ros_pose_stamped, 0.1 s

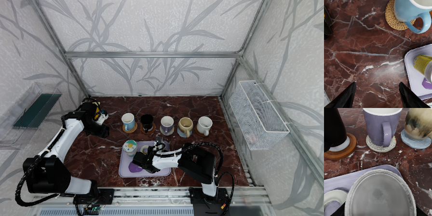R 247 -41 46, 78 -21 -59, -26 -97 1, 69. L 298 295 151, 23 -6 -97, -26 -97 0, 71. Camera -117 -56 883, 64 0 -77, 0 -100 0
right_pose: {position: {x: 0.2473, y: -0.0414, z: 0.0458}, orientation: {x: 0.885, y: -0.115, z: 0.447, w: 0.061}}
right_gripper: {position: 0.0692}
left_pose: {position: {x: 0.2985, y: 0.2953, z: 0.1507}, orientation: {x: 0.984, y: -0.128, z: 0.121, w: 0.015}}
left_gripper: {position: 0.0706}

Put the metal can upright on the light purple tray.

right_pose: {position: {x: 0.2474, y: -0.0411, z: 0.0383}, orientation: {x: 0.886, y: -0.116, z: 0.444, w: 0.059}}
right_gripper: {position: 0.0636}
left_pose: {position: {x: 0.2986, y: 0.2953, z: 0.1509}, orientation: {x: 0.984, y: -0.128, z: 0.121, w: 0.015}}
left_gripper: {position: 0.0701}
